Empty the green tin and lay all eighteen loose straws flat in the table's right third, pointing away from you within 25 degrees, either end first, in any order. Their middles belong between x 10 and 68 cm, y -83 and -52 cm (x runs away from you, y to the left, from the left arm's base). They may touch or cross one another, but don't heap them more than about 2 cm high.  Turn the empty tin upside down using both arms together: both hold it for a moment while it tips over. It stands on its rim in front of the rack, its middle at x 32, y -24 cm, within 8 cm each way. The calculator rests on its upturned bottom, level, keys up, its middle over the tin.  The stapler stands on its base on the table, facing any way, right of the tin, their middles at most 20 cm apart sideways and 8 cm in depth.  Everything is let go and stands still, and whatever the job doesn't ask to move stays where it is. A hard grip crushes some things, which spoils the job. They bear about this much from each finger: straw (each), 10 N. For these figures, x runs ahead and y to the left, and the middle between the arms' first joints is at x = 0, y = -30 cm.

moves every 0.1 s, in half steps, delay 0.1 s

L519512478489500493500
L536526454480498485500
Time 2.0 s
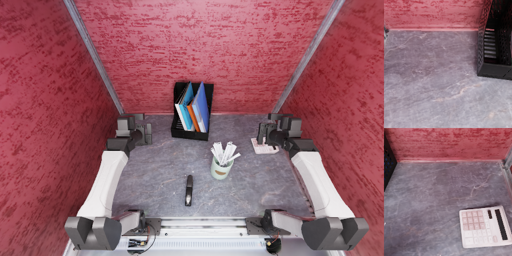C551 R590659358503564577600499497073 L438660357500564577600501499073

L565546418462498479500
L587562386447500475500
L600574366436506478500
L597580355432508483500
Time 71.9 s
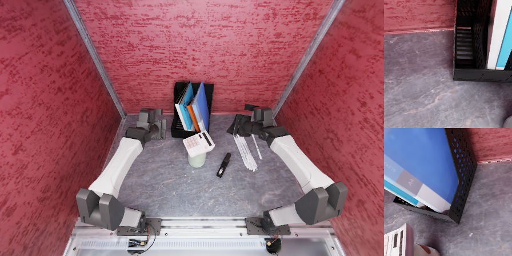C551 R550659369458558569589540521051 L455664366509567574599500488058

R500506500
R500504500
hold
hold
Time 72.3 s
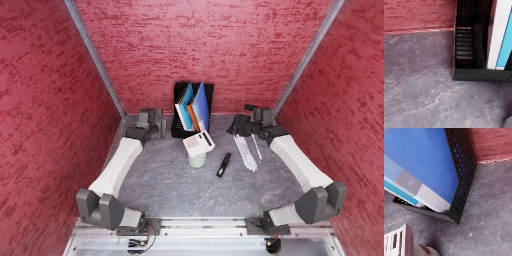C551 R549659370458559569589540521051 L455664366509567574599500488058

hold
hold
hold
hold
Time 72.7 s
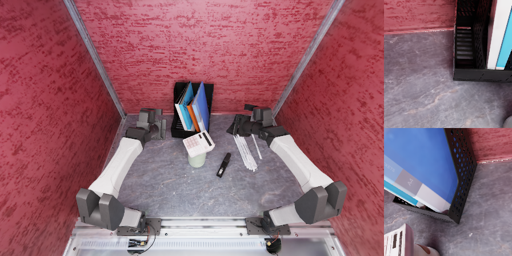C551 R549660370458559569590540521051 L455664366509567574599500488058

done
